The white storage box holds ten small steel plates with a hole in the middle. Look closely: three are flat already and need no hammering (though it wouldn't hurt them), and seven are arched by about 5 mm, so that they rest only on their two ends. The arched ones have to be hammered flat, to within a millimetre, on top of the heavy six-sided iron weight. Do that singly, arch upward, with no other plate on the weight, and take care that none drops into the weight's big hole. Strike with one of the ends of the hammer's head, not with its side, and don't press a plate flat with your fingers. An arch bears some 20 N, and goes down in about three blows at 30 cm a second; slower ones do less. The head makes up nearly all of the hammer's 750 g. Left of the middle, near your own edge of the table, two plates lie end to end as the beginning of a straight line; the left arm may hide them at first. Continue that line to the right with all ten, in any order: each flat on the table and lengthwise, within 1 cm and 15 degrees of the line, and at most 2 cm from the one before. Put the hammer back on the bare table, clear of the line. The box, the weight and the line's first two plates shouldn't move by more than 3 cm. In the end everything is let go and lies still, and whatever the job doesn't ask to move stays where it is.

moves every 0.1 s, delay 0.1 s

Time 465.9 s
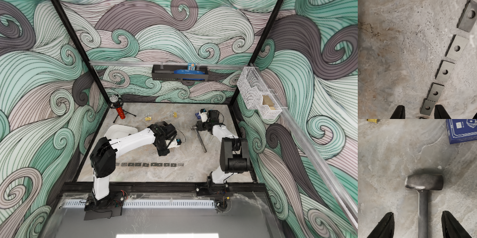C551 R546697392473574562595513527045 L482702339510599504534500406031

L456501512499486502500
L457501513500486501500
L457501515500486501500
L458501515501486500500
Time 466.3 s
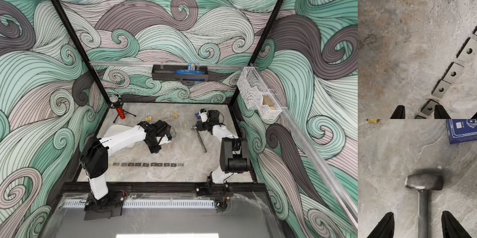C551 R546697392473574562595513527045 L469702343507600503548499412031

L458501515501486500500
L458502514501486500500
L459501514501487500500
L459501514501487501500
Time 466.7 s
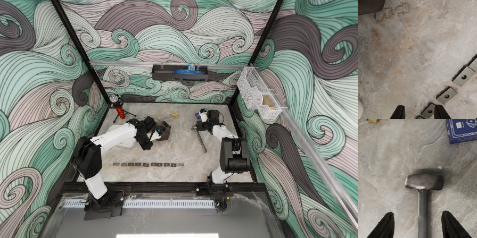C551 R546697392473574562595513527045 L455702348507600504560499420031

L459502514500487501500
L458502514500488501500
L457503513500488501500
L457502512500488501500
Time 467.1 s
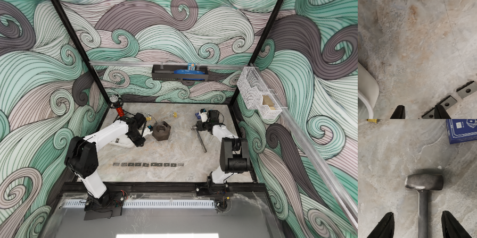C551 R546697392473574562595513527045 L442702354506600505572499431031

L458502511500489501500
L459502511500489501500
L458502511500489501500
L458502512500489501500
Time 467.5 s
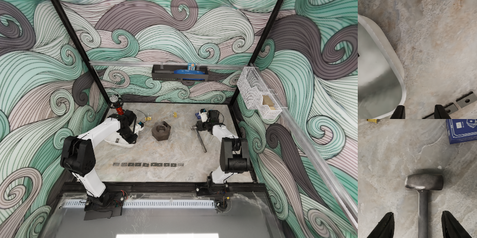C551 R546697392473574562595513527045 L429702358505600506582499442031

L458502513500489501500
L459502515499490501500
L459502516499490501500
L459506515498490501500
